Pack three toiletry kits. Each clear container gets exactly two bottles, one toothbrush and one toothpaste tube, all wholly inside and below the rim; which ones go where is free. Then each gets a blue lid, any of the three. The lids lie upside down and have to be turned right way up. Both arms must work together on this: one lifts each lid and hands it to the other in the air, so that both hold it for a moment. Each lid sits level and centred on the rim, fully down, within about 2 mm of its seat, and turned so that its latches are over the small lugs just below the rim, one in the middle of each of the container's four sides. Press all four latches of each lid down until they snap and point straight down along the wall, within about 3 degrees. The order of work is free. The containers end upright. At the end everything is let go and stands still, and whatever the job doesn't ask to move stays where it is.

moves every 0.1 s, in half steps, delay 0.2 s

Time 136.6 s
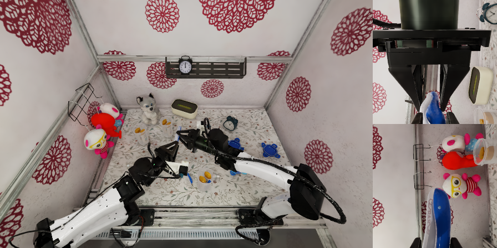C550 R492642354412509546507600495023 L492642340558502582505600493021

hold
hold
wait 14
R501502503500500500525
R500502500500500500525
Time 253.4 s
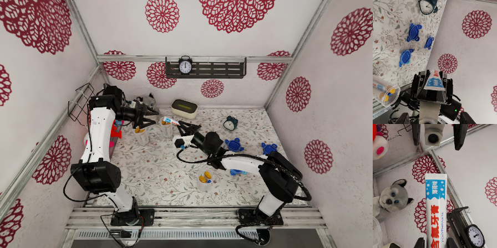C550 R492642369426482565538409519017 L467630368586544524537412529045

R500504500
R500504500
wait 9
L505502504
L509502509
L519508516502498501500
L526512521
L536520521501500498500
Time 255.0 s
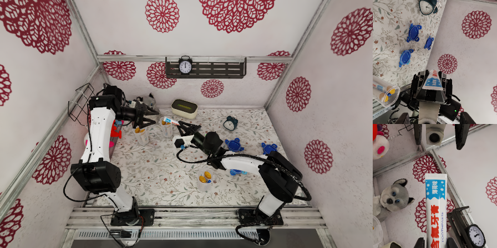C550 R492642369426483566538409519017 L467630368586544524537412529045

L542522518
L541520512501502498500
L539516507
L529506500503502499500
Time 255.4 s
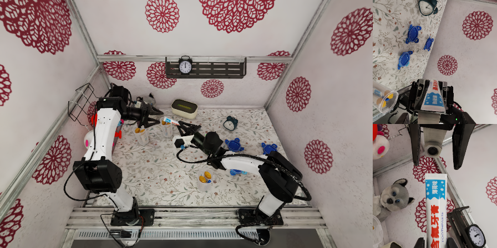C550 R492642369426483566538409519017 L471633371587544523536412530045

L522506495
L512498493
L509496491
L507492490
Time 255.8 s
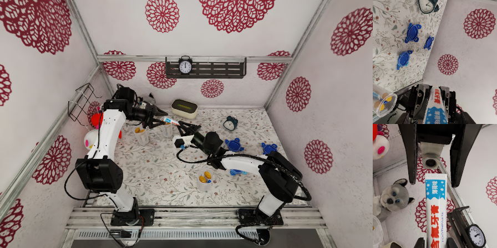C550 R492642369426483566538409519017 L476637373587544521536412530045

L507492490
L505492489
L506492487
L505492489
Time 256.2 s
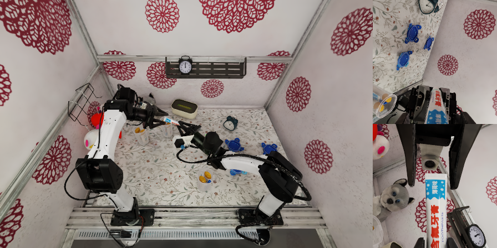C550 R492642369426483566538409519017 L476637373587543522536412531045

L504496495
hold
L499504502
L499504502
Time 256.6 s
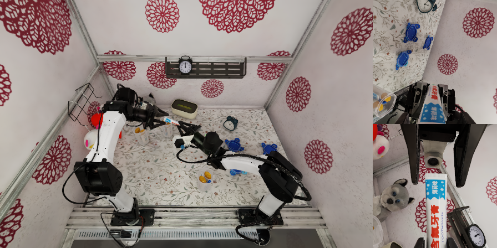C550 R492642369426483566538409519017 L477636371587543522536411529045

hold
L499502502497500501495
L499502502497500501495
L500502500497500501492
L500502500497502501492
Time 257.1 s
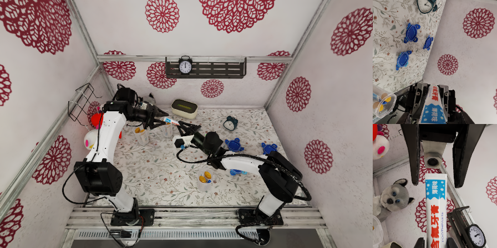C550 R492642369426483566538409519017 L477636371587543522537411529042

L500502500498502499492
L501500503500502500492
L501500503500500500492
L501500503500500500492
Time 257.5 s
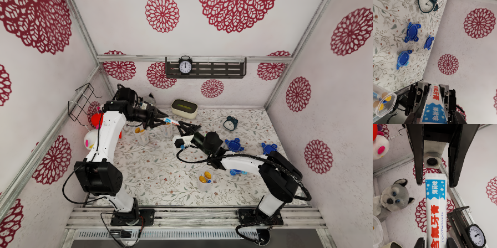C550 R492642369426483566538409519017 L477636371587544522537412530032

L499500502502500501492
L501498503503500499492
L501498503503500499495
L501498503503500499495
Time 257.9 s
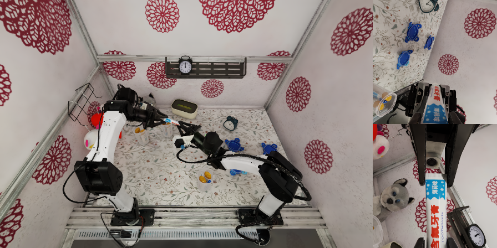C550 R492642369427483566538409519017 L477636371587544522537412530024

L499498502503500499506
hold
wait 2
R500500500500500500525
R500500500500500500525
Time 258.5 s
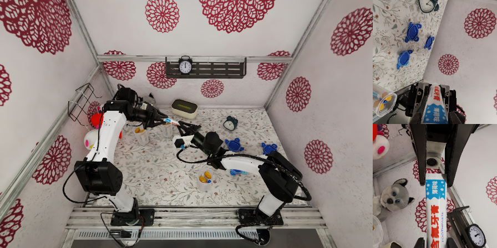C550 R492642369426483566538409519017 L477636371587544522537412530024

R500500500502500501515
R500498500 L502502496
R504500495 L501502494
R511502492500500500500 L501502494
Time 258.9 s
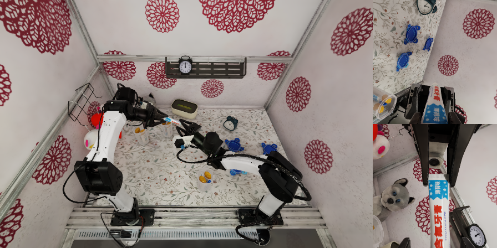C550 R492642369426483566538409519041 L477636372587543523537411528024

R527516490489502499500 L500502496
R540520490483502499500 L500500496
R562532505461508499500 L500500496497502501500
R576550522444514498500 L499500497499502502500
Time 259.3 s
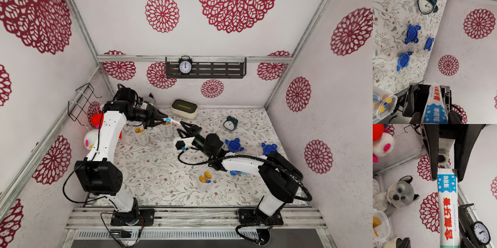C550 R494646368426486566536409522041 L477637372587544522537412529024

R600560545423526499500 L486512507507500514500
R615570552409534501500 L472522518516500527500
R632568544403542505500 L442542539528502553500
R641556533405548510500 L414562557538504573500
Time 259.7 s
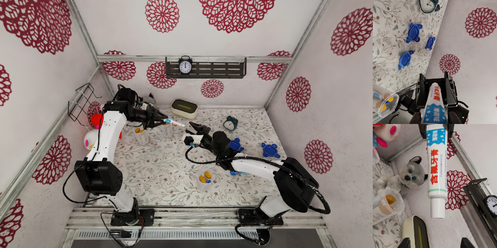C550 R507650371432504573539417540041 L477637371586545522539412528024

R651542509406554516500 L373578568543512597500
R657540490410560517500 L346588569541518614500
R660538460411564520500 L330578561532528619500
R663538440413568521500 L325570548524532619500
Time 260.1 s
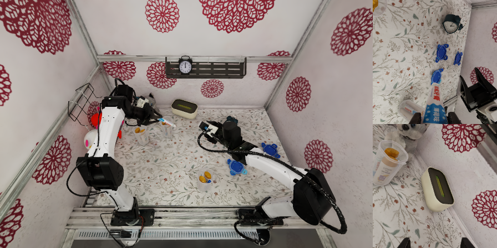C550 R529656377450534580556443560041 L466643379569565531566425510024

R662534413416572523500 L335556535512532607500
R660530394418576523500 L347544525503530597500
R647522375425578522500 L376534519499524577500
R637516363430578522500 L399530517497520563500
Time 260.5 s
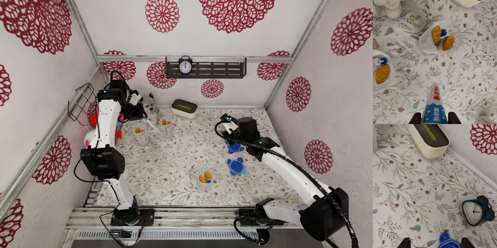C550 R551658373469557576578470555041 L446650388538585536592462493024

R613508367442568519500 L430530509495512544500
R595500379455560516500 L447528508497506530500
R562494414471542511500 L464526505496500518500
R541486446486526507500 L475528502495498511500
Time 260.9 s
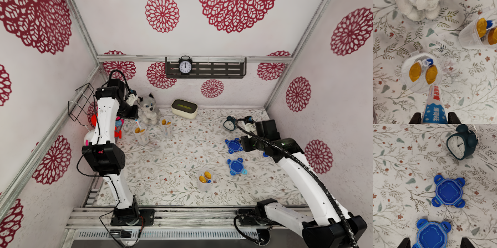C550 R574658355489578562597496523041 L432654391513593534598493481024

R523488471492514503500 L481518502497496507500
R514488484497508501500 L482510505499496506500
R507488490 L482504505501496507500
R506486492 L482504505501496507500
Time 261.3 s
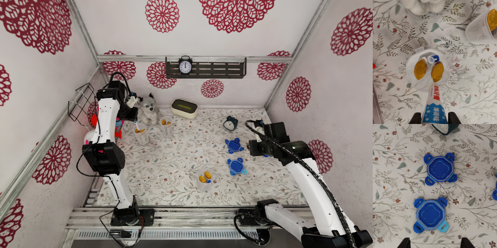C550 R580657348494582556600501510041 L430657390511594531598495480024

R507486494 L482504505501496507500
R505486494 L482504505501496507500
R504488495 L485502504499498506500
R504492497 L490502502
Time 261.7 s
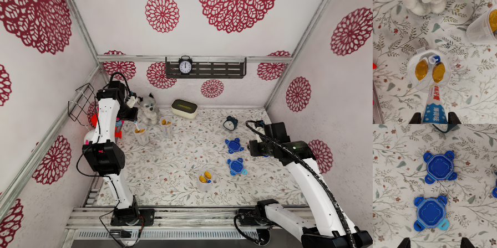C550 R580657347494583556600501509041 L430658390510594532598496481024

R503498499 L495502502
hold
hold
hold
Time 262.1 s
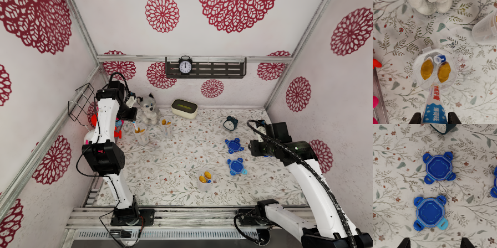C550 R580656346494582556600501508041 L428658391508595532598498482024

hold
hold
hold
hold
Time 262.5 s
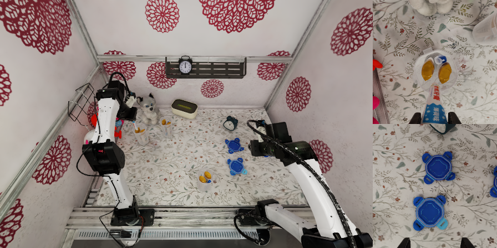C550 R581656346495583556600501508041 L428658391507594532598499481024

hold
hold
hold
hold
hold
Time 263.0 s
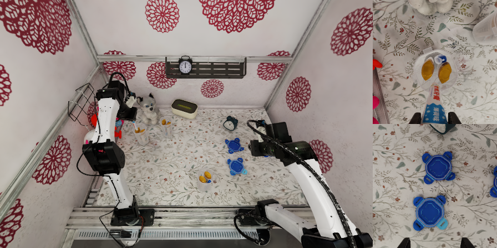C550 R581656346495582556600501508041 L428658391507595532598498481024

hold
L501502503
L502506505503500499500
L501516507502500496500
L500524509
L498536508500502496500
L499542511
L500548513502502496500
L503550517502502496500
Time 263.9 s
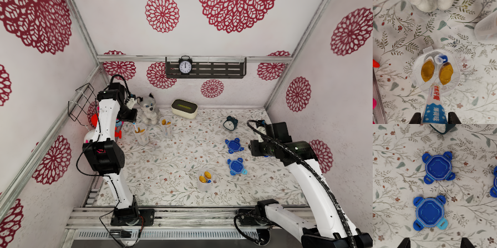C550 R581656346495582556600501508041 L427662391508595530598497482024

L504552520503502499500
L508558521503502499500
L507570519500500500500
L507586514493500501500
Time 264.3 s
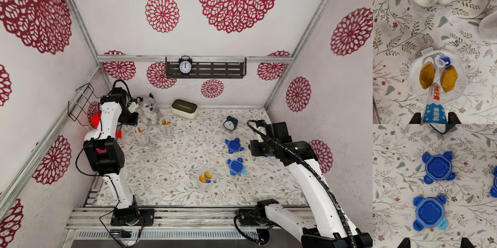C550 R581656346495583556600501508041 L427670393509595528598496481024

L507576514495500502500
L507564514496500503500
L508548506496500503500
L510536502496500503500
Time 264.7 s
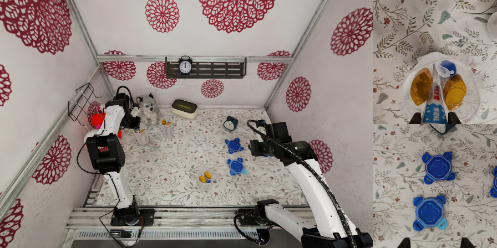C550 R580656347495582556600501508041 L427681394510597524598494481024

L509524500
L507518499
L505514498
L505514498
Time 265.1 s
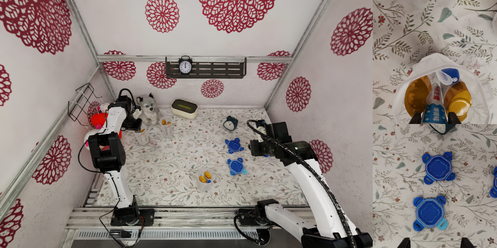C550 R580656347495582556600501508041 L428685394510597523598495481024

L505512498
L506512496
L505510498
L503506499
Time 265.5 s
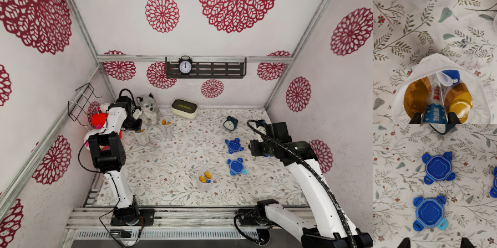C550 R580656347495582556600501508041 L428686394509597523598495481024

hold
hold
hold
hold
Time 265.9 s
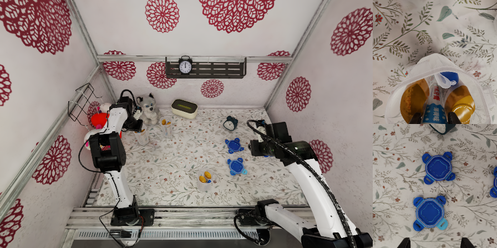C550 R580656347495582556600501508041 L428687394509597522598495481024

hold
R501500498500500500540 L501500498498500499514
R501500498498500499540 L501500498498500499509
R500500500500500500532 L502500496
R500498500500500500512 L500500496
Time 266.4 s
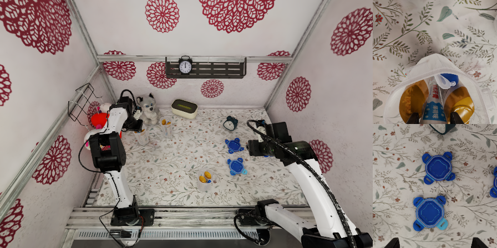C550 R581656347495582556600501508070 L428687394509597522598495481031

R497512507496500500506 L502496492496500498500
R491524514491498500500 L501490487494500499500
R485564526478498499500 L502476486494500499500
R479596535470496499500 L501460487494500499500
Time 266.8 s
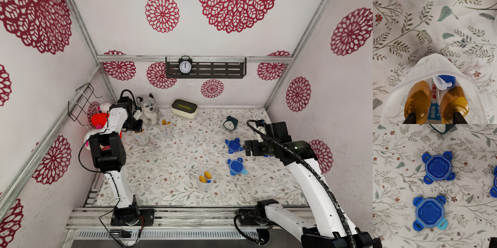C550 R580657347495583555600501508092 L428687394509597522598495481033

R478642527454498498500 L502440490498500499500
R474664519447496500500 L504430486503500499500
R476658500448496498500 L510420469509498500500
R477644487453498498500 L516406452516496499500
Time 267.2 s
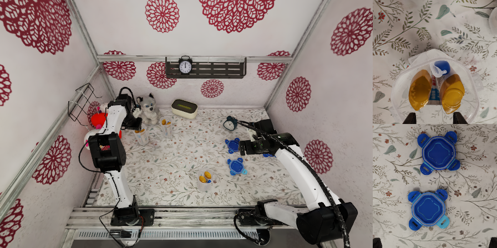C550 R580674352498593538600499508092 L428682393509597521598495482033

R481602480465498499500 L523384422527496499500
R484572477473498501500 L530372399534496498500
R489536481484498501500 L532386380537496497500
R491518482490498502500 L531404378537496496500
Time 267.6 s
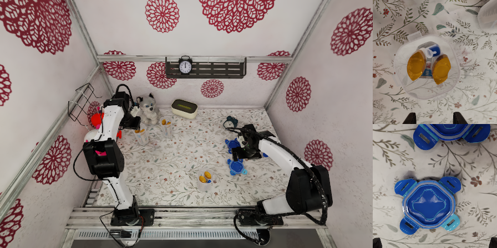C550 R578696351500599513600498509092 L430671385509596526598496483033

R491510482492498503500 L532434376536496495500
R491510481492498503500 L530452379536498495500
R491510481490498502500 L529470396533500496500
R491510481490498502500 L524480412531500495500
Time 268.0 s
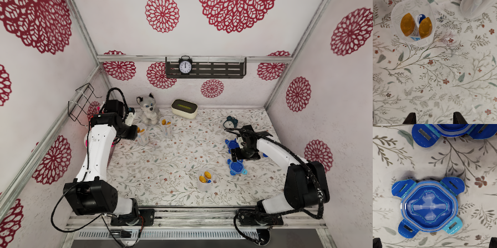C550 R578698351501599511600498509092 L434659365508592539599498485033

R492508483493500501500 L518488442524500496500
R494506484493500501500 L513494464518502495500
R499504488 L510492489513502495500
R501502494 L508492502511502496500
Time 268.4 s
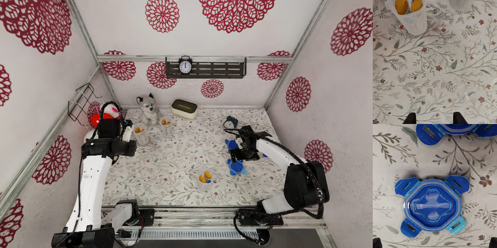C550 R577699350499600510600500510092 L437657345508586551599499486033

L507488508510502498500
L505484509512502499500
L506484507512502499500
L506484507512502499500
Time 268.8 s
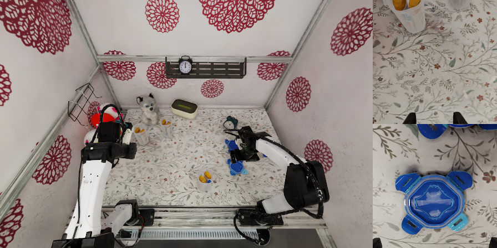C550 R576699349499600508600500510092 L438658344509585551599499486033

L504486506510502498500
L505490504505502498500
L503496504
hold
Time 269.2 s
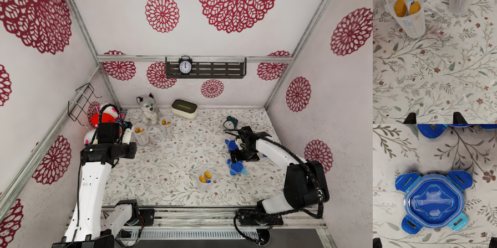C550 R576699349499600508600500509092 L438656344509583555599499485033

hold
hold
hold
R499504506502500501500
